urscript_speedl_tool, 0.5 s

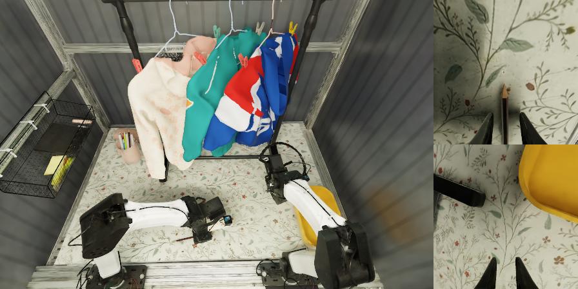R 238 791 407, 22 91 36, 35 27 -90, 22. L -60 872 265, 11 99 2, 21 0 -98, 27. Camera 889, -1 77 64, 100 1 0

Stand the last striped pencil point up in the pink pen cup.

speedl(in_tool([0.000, 0.000, 0.000, 0.00, 0.00, 0.00]), a=5) # right
rq_move(194) # right
speedl(in_tool([-0.001, 0.001, 0.000, 0.00, 0.00, 0.00]), a=5) # left
rq_move(177) # left
